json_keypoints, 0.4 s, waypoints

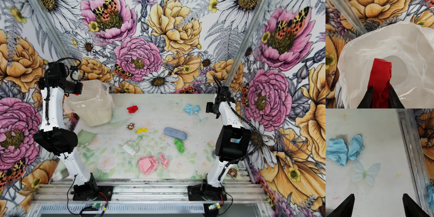R 450 -404 156, 48 -11 -87, -20 -98 1, 71. L 486 430 319, 65 15 -74, 0 -98 -20, 21. Camera -130 -72 878, 64 0 -77, 0 -100 0
{"right": {"points": [392.2, -390.8, 260.6, 459.2, -359.1, 155.9, 440.9, -447.9, 156.5]}, "left": {"points": [407.8, 411.7, 408.0, 486.3, 410.3, 315.0, 486.2, 450.2, 323.2]}}

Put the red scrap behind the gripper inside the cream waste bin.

{"right": {"points": [392.4, -390.9, 260.7, 459.4, -359.3, 156.1, 441.2, -447.9, 156.7]}, "left": {"points": [479.7, 429.1, 293.0, 530.4, 436.9, 184.1, 533.4, 456.1, 188.7]}}
